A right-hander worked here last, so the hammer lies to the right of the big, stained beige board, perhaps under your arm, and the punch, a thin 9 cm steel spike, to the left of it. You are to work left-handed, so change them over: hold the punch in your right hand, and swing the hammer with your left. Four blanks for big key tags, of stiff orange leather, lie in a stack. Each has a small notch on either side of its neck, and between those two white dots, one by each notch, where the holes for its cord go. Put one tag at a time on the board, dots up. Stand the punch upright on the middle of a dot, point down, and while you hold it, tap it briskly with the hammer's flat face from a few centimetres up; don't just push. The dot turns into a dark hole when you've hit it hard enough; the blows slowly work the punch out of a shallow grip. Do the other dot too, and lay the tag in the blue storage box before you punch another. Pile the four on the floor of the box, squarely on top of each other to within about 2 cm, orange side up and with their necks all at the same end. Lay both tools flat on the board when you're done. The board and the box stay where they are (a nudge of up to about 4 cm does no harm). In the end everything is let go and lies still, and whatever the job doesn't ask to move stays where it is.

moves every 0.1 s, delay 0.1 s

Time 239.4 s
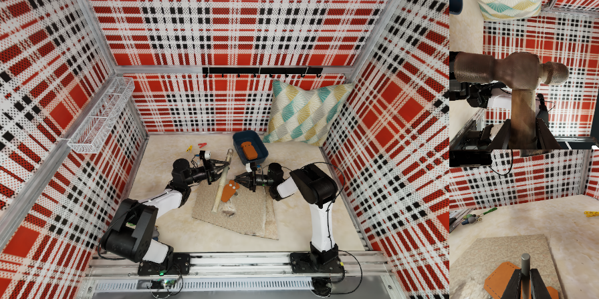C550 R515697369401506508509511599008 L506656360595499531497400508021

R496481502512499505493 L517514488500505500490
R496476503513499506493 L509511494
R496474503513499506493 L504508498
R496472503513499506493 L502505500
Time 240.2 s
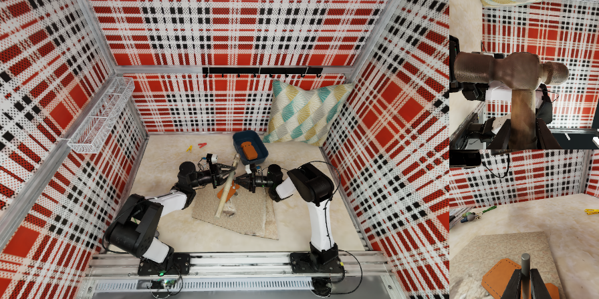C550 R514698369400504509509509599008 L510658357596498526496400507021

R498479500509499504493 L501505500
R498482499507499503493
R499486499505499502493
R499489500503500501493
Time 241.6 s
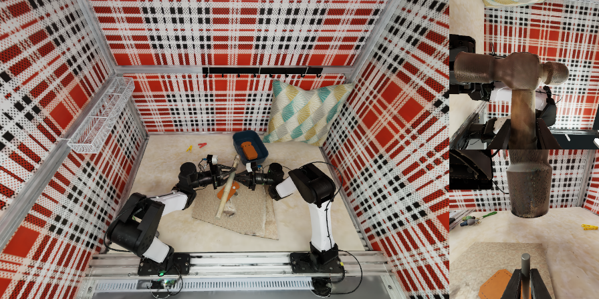C550 R513693369400500507507502600008 L510660357596499527497400508021

hold
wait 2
R501502500502500501493 L500502500
R501505500 L501504500
R501507500504500502493 L501507499
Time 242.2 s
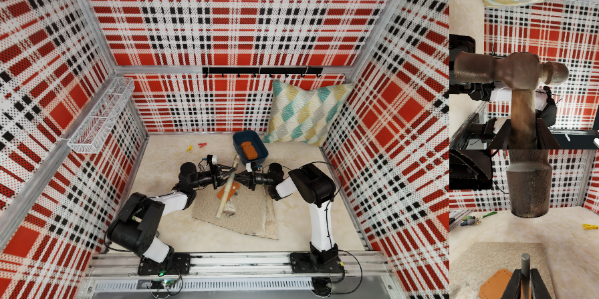C550 R513692369400500507507501600008 L510660358596499527497400508021

R501510500504500502493 L501508499
R501514500503500501493 L501508499
R501518500 L502507499
R501519500 L502506499
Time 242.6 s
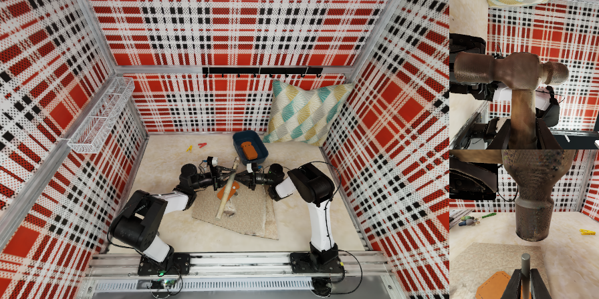C550 R513692369400497507507497600008 L511664357596500527498400509021

R501520500 L502505499
R501520501497500499493 L501503499
R501519501496500498493 L501502500
R501518501495500498493
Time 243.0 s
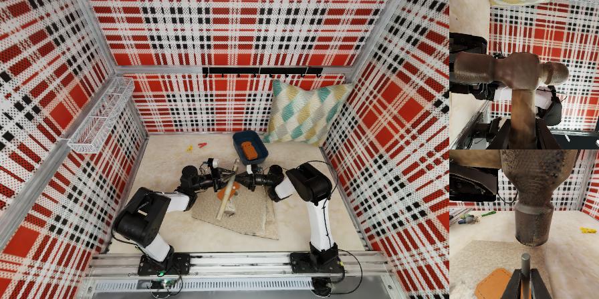C550 R513694369400498507507497600008 L511666357596500526497400509021

R501518501495500498493 L501500500
R501518501495500498493
R501518501495500498493
R501517501495500498493
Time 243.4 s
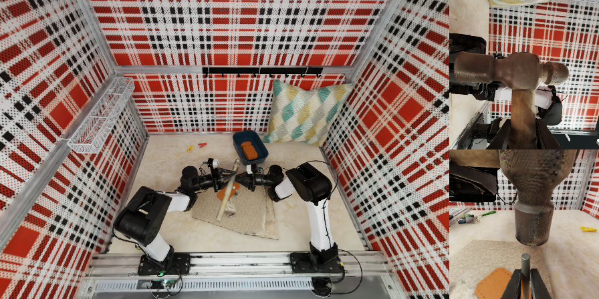C550 R513694369400498507507498600008 L511666357596499526497400508021

R501517501495500498493
R501517500496500498493
R501514500496500499493
R501509500
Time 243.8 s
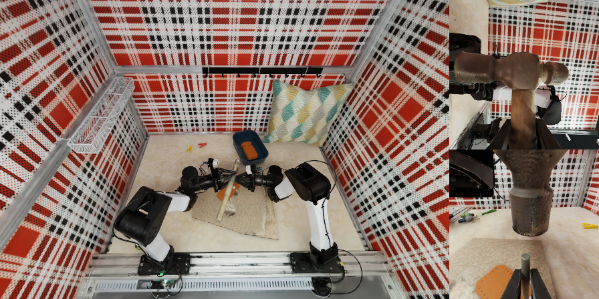C550 R513698369400500507507501600008 L511666357596499526497400508021

R501503500
hold
R501498501
R501498501
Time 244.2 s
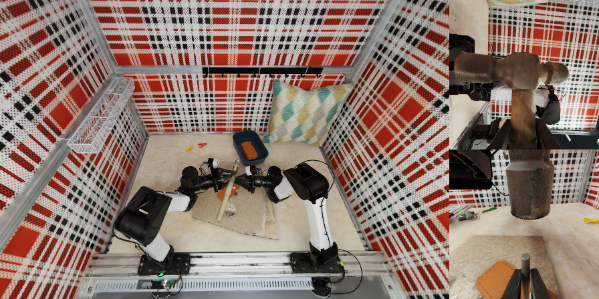C550 R514699369400500507507502600008 L511666357596499527497400508021

R500498500
hold
hold
hold
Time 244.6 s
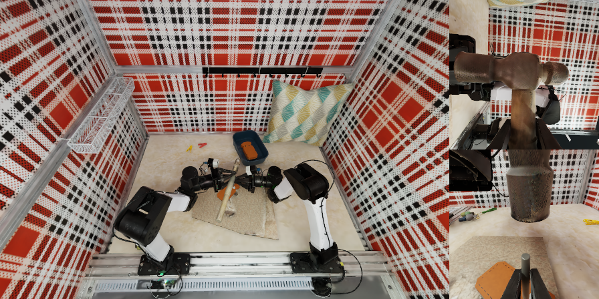C550 R513698369400500507507502600008 L511666357596499527497400508021

hold
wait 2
R501505500497500498493 L500499498503501499490
R501509500495500497493 L500497497506501498490
R501511500493500497493 L500496497506500498490
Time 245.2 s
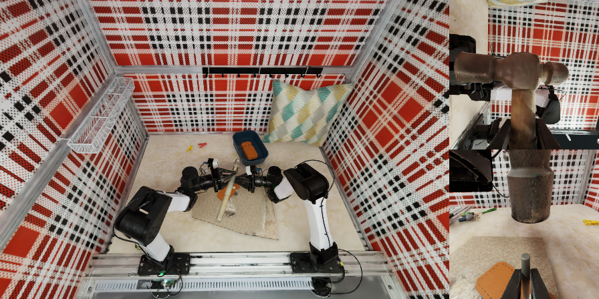C550 R513699369400500507507503600008 L511666357596498527496400506021

R500511499493500497493 L500493497506500498490
R500509499494500497493 L500527497501500500490
R500507499496500498493 L499563496496500502490
R500507500496500498493 L498560497494500502490
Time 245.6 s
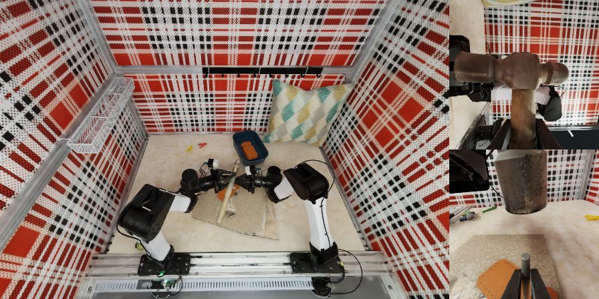C550 R514700369400501507507505600008 L511673356597497526496400504021

R500507500496500498493 L498534497496500501490
R500497499504500501494 L498480501494499501490
R500486499511500504494 L499445504492499502490
R497485502512500504494 L495447508492499502490
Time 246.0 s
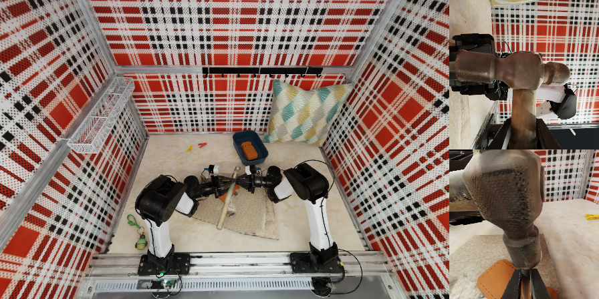C550 R514699369400501507508505600008 L511675355597498525497400505021

R494485505513500504493 L492459513496499501490
R491491508509500503493 L490494516493500502490
R488496509505500502493 L487519518488500504490
R490502506501500500493 L491518512490501503490
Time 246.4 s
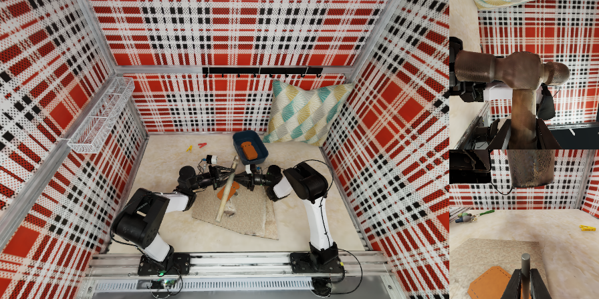C550 R512697372400497507507497600008 L508664358596497527496400502021

R492504504498500499493 L496509506494502501490
R495507503496501498493 L499500502497502500490
R496509502495501497493 L500496501
R497508501496501498493 L500496502
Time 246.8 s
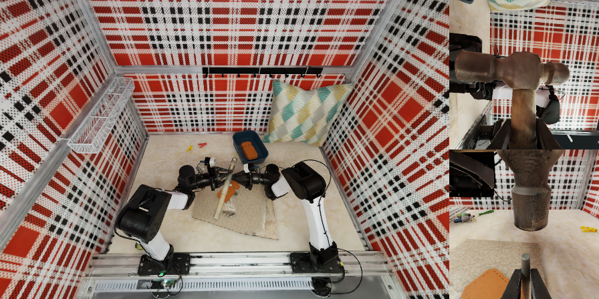C550 R511698373400498507507499600008 L508667360596499527497400506021

R497505501497501499493 L499496502
R497503501 L499496502
R497502501 L499496502
R497501500 L500496502
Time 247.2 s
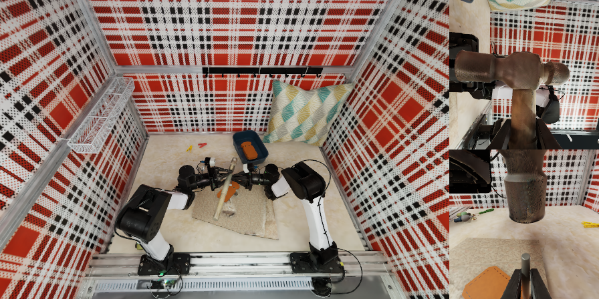C550 R511699373400499507507501600008 L508667359596499527497400507021

R497500500 L500496502
R498500500 L500497502
L499498501
hold
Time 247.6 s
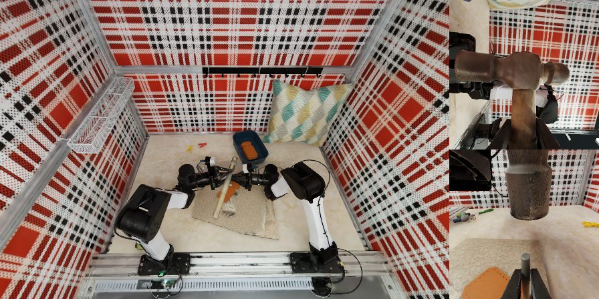C550 R510699372400499507507501600008 L507666360597499526497400508021

hold
hold
L501498500
L500498500
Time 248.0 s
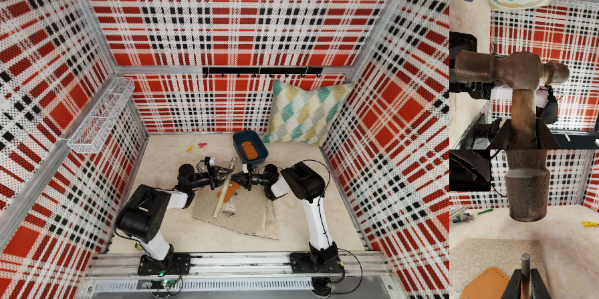C550 R510699373400499508508501600008 L507667360596500526497400509021

R500504500498499499493 L501497498504500499490
R500507500496499497493 L501496497507500498490
R500509500494499497493 L501495497508500497490
R500510499494499497493 L501495497507500497490
R501509498495499497493 L500534496501500500490
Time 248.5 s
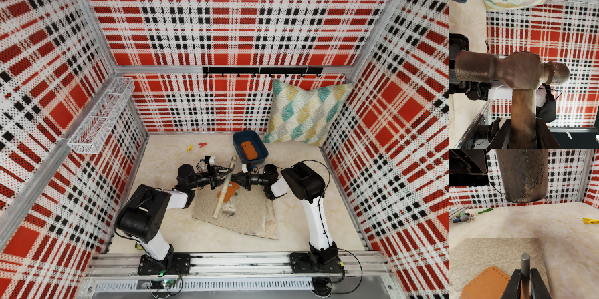C550 R510700373400501507507504600008 L507664360596496526495400503021

R501509498495500497493 L499572495495500502490
R501509498495500497493 L499570494493500503490
R501509497495500497493 L498546491494500502490
R500500500500500500493 L500500500500500500490
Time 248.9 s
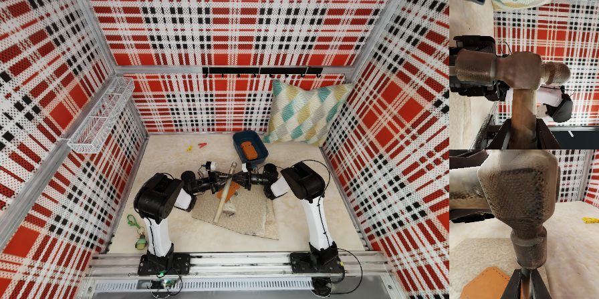C550 R510700373400501507507504600008 L508678360597496525495400502021

L500500500500500500490
hold
hold
R501494499505500501493 L500477496496499501490
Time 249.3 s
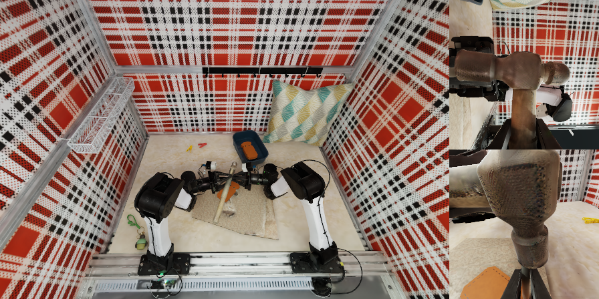C550 R510700373400501507508504600008 L508678361597496525495400502021

R501489497510500503493 L499452493493499502490
R501489497509500503493 L499454493494499502490
R501490497508500503493 L499471497497499501490
R501493497506500502493 L501504502493499502490
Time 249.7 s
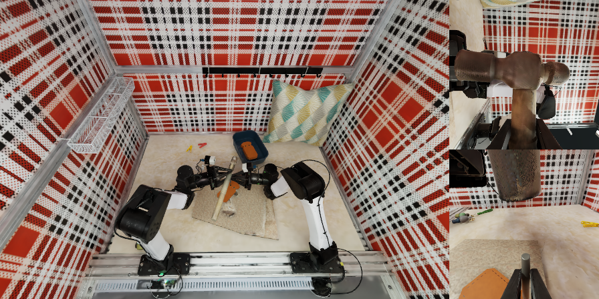C550 R510698373400499507507500600008 L507659358597493524493400498021

R501495497505500501493 L501525503488499504490
R501497497504500501493 L501522502490499503490
R501497497503500501493 L501515501494499502490
R501497498 L500511501496499502490
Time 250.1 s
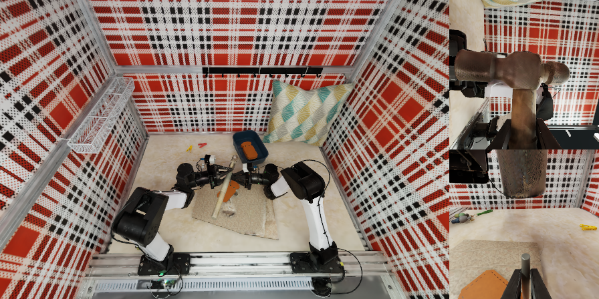C550 R510698373400498507507498600008 L507663359597498525496400506021

R501498499 L500508500
L500504499
L500502499
hold
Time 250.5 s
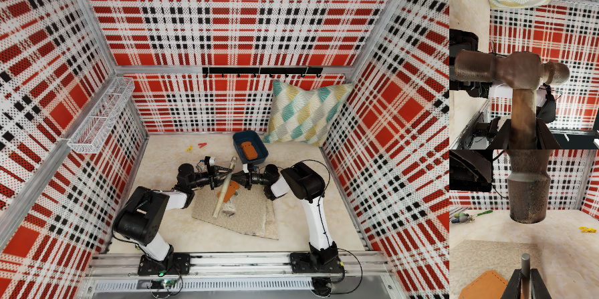C550 R510697373400497507507497600008 L507666360597500526497401510021

hold
hold
hold
hold
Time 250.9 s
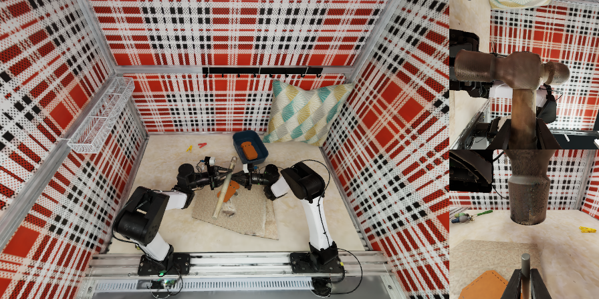C550 R510697373400497507507497600008 L507666359597500526497400509021

L493498504501498499490
L486498509501495499490
R508498498498502497493 L471497519501490499490
R516495497495504495493 L457495529501485499490
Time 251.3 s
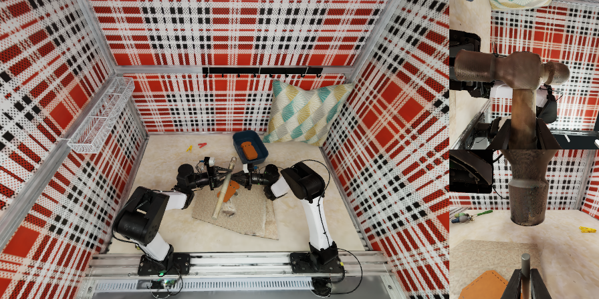C550 R510698372400498507508497600008 L505667361596500529498401510021

R528492494489510489493 L446492534502482499490
R536485496485516484493 L444490533502482499490
R535493496478523477493 L444489528502482499490
R530508494472527472493 L444489524502482499490
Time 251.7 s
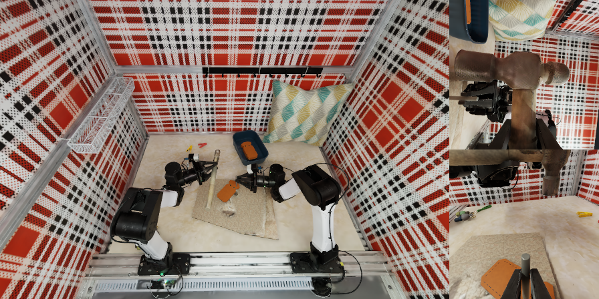C550 R519692369403511519520507598008 L487667372587501549496401509021

R527527491464530467493 L442489520502481499490
R527540486459531464493 L439489517502480500490
R529544482456532462493 L439489514502480500490
R532538482457534462493 L439489513502480500490
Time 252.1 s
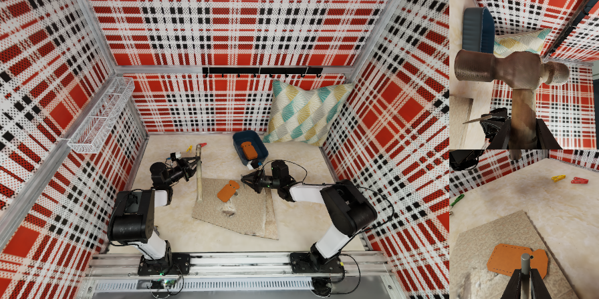C550 R524696365420548536551524583008 L467666379575501567494401508021

R535530482459535463493 L452491510502485500490
R539527479460536463494 L464492507502489500490
R541524476460536463494 L481492503502494500490
R541525474460536462494 L492492501502497500490
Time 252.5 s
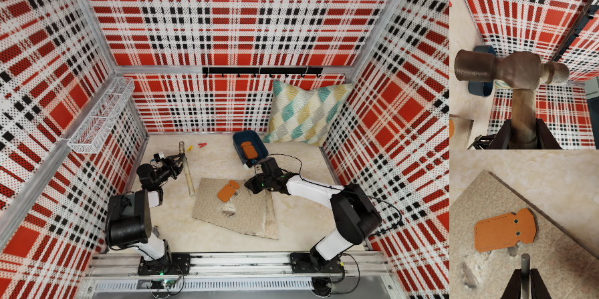C550 R530699363453582533581525553008 L454666382563501577493400506021

R542530470459535462494 L497493500
R543530466460534463494 L498493499
R538530468469527471493 L498492499
R530530473478519479494 L498493499
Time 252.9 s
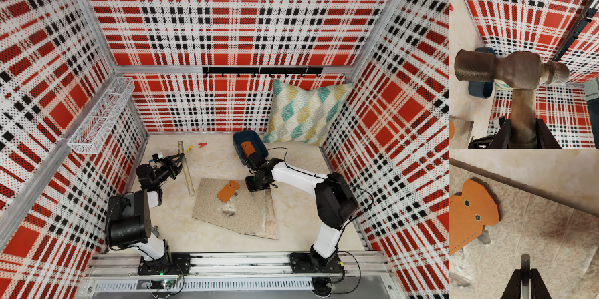C550 R536707359489599511598509520008 L453666382563501577493400506021

R522525478486511486494 L499493499
R513519486492507492493 L499493499
R508513490495504495493 L499494499
R507510491496503496493 L499496500
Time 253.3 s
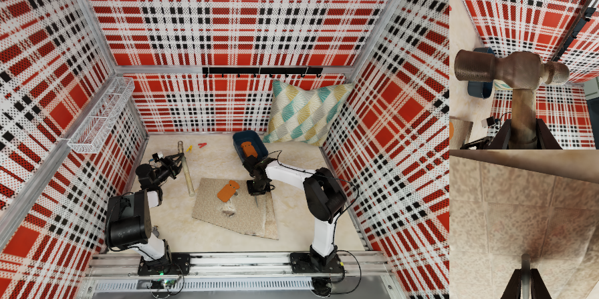C550 R540713355498600503599502511008 L454665381563500577493400505021

R506508493497502496493 L499498500
R505507493497501496493
R505506493496501496493
R506505493496501496493
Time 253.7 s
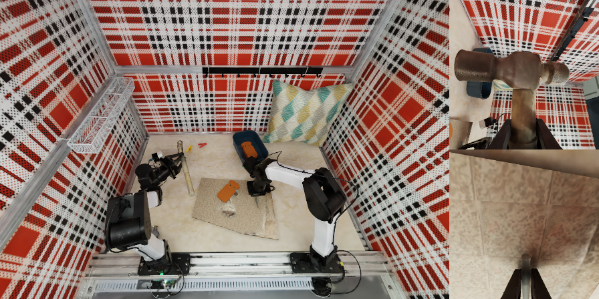C550 R540714355498600503599502510008 L453664381563500578493400505021

R506505493496501496493
R505504493497501497493
R505503494497501497493
R504502494497501498493
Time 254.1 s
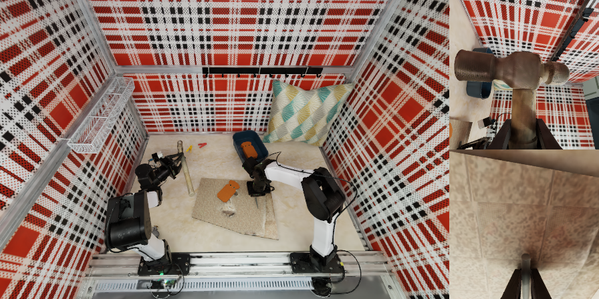C550 R540715355499600502600501510008 L453664381563500578493400505021

R503501495498500498493
R502500497
hold
hold
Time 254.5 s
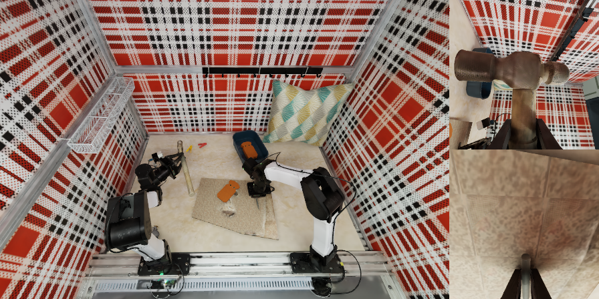C550 R541715354501600500600499510008 L453664381563499578493400505021

hold
hold
R500500501500500500540
R500500500500500500540
R500500501500500500540
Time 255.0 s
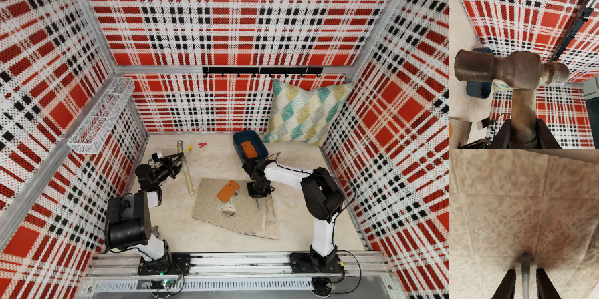C550 R541715354501600500600499510046 L453664381563499578493400505021

R500500501500500500537
R500500501500500501530
R500500501500500501512
hold
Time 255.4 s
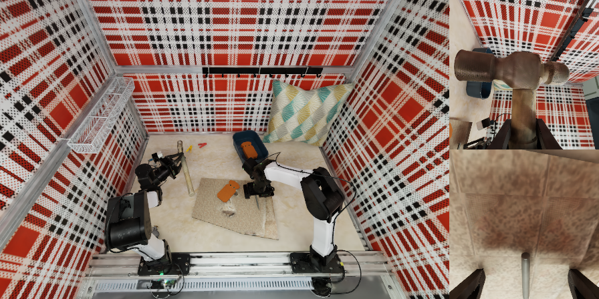C550 R541715354501600500600499510082 L453664381563499578493400505021

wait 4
R499493500
R499487500
R496472500501501500500
R493458502502503500500
R481458506509511499500
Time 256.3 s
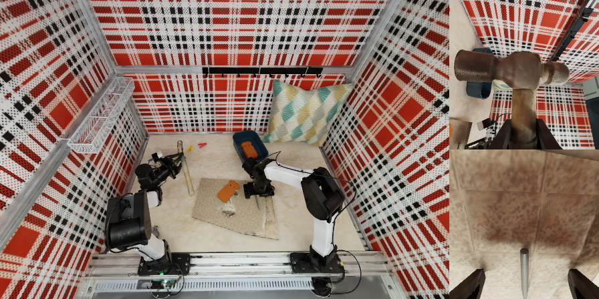C550 R541711354502600499600498509082 L453664381563499578493400505021

R472464505514519497500
R463476504518527494500
R458482509522533493500
R458490515524538492500
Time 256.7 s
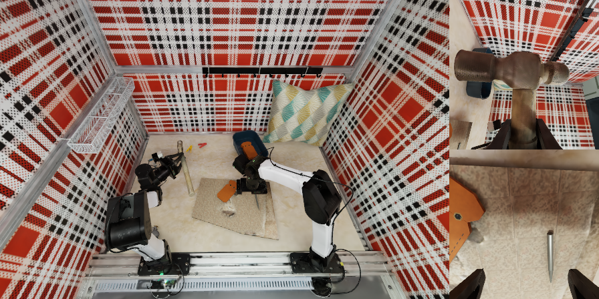C550 R528703355505599514600496492082 L453664381563499578493400505021

R460498516524541491500
R465499515524542490500
R467496515525542490500
R479494511522535491500
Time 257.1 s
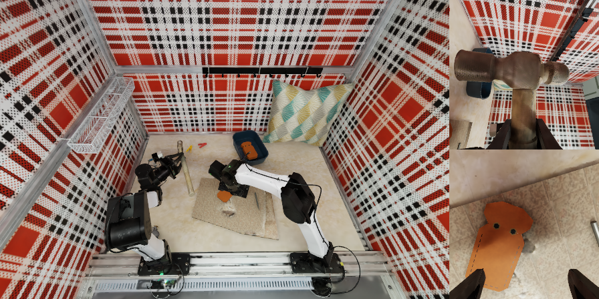C550 R509704359519593530590496457082 L453664381563499578493400505021

R492493507518528492500
R508493502511519492500
R513492502507512493500
R513493501505507494500
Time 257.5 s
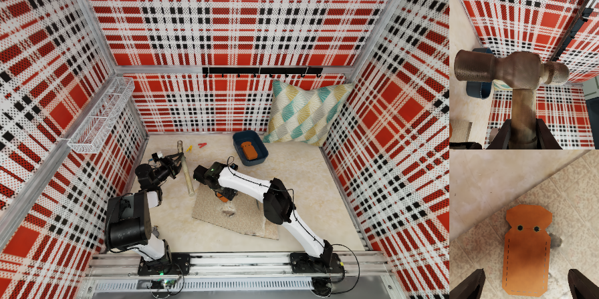C550 R504704361529589536579500438082 L453664381563499578493400505021

R510495501503504495500
R507496502503502496500
R505497502503501496500
R504499502502501497500
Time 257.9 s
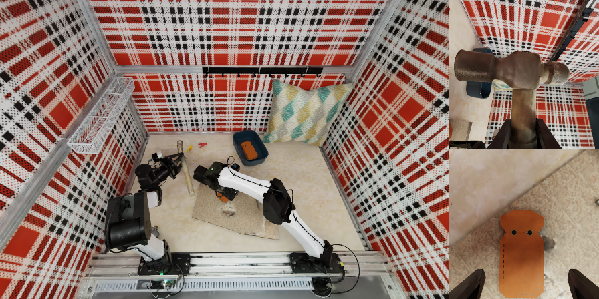C550 R506703361532587537577499436082 L453664381563499578493400505021

R503500501
hold
hold
hold
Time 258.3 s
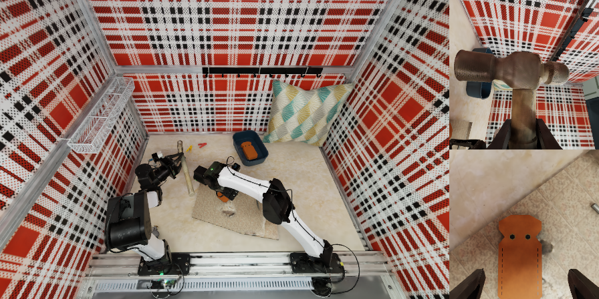C550 R506703361534586538576498436082 L453664381563499578493400505021

hold
R498507500
R496515502
R495525503
R493534505
R495532504
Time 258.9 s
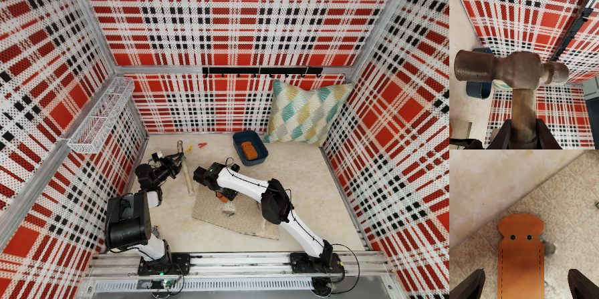C550 R506708362535586537576497436082 L453664381563499578493400505021

R495526504
R496517503
R496511503
R497508502
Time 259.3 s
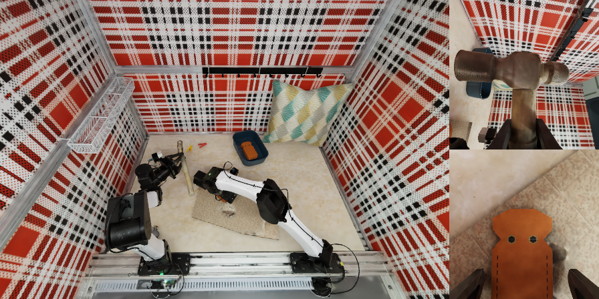C550 R505714362535586537576497436082 L453664381563499578493400505021

R498507502
R499505501
R499505501
R500505501
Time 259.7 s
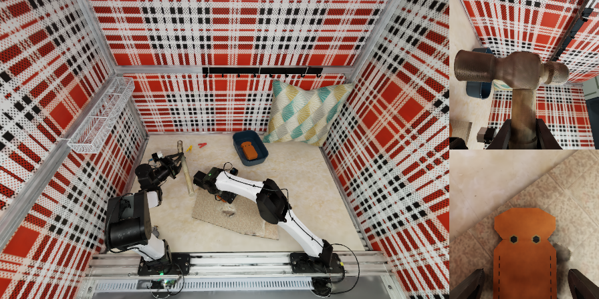C550 R505714362534586538576498436082 L453664381563499578493400505021

R500505501
R500504501
R499502501
hold
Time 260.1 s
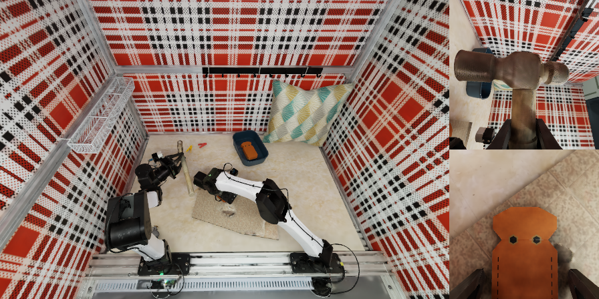C550 R505715362534586538576498436082 L453664381563499578493400505021

hold
hold
R500501500500500499495
R500501500500500499495
R500501500500500499492
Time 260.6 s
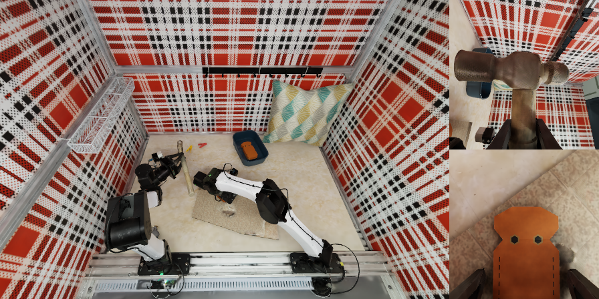C550 R505715363533586538576499436078 L453664381563499578493400505021

R501501499500500499492
R502501499499500499492
R502501499499500499492
R502501498499500499492
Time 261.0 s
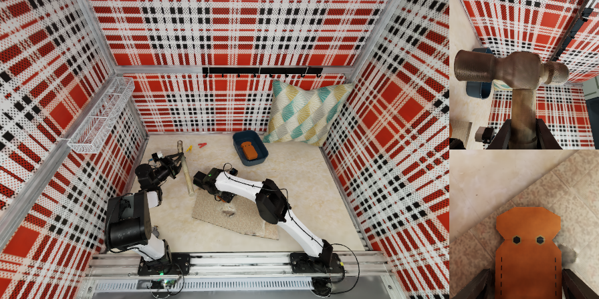C550 R504715363534586538576499436066 L453664381563499578493400505021

R501501498499500500492
R503492499499500500492
R505484500499500500495
R511464503499499500495
